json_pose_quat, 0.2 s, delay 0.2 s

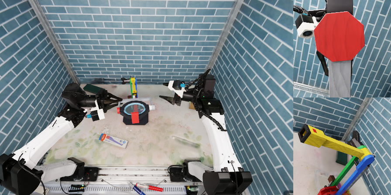R 278 -148 413, 38 91 -15, 85 -28 45, 59. L 214 51 408, -4 -100 5, -28 -4 -96, 12. Camera -151 -63 861, 65 -1 -76, 0 -100 1
{"right": {"position": [0.278, -0.148, 0.413], "rotation": [0.223, -0.518, -0.556, -0.611], "gripper": 0.059}, "left": {"position": [0.214, 0.051, 0.408], "rotation": [0.118, 0.081, -0.683, 0.716], "gripper": 0.012}}

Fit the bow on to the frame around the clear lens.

{"right": {"gripper": 0.060}, "left": {"position": [0.223, 0.048, 0.400], "rotation": [0.102, 0.084, -0.683, 0.718], "gripper": 0.000}}
